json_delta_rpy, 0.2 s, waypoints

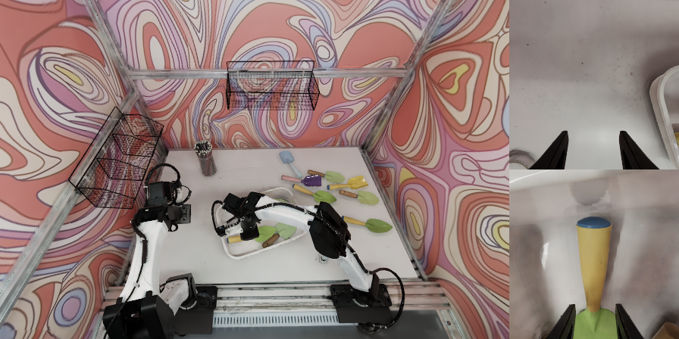R 217 102 50, -2 12 -99, 97 23 1, 39. L 257 340 163, 48 2 -88, 4 -100 0, 50. Camera -122 64 892, 63 0 -78, -1 -100 -1

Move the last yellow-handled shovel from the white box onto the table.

{"right": {"position": {"x": -4.5, "y": 6.2, "z": -21.5}, "rotation": {"roll": 0.5, "pitch": 1.4, "yaw": -0.9}, "grip": 0.43}, "left": {"position": {"x": 0.0, "y": -0.1, "z": 0.1}, "rotation": {"roll": 0.0, "pitch": -0.1, "yaw": 0.0}}}
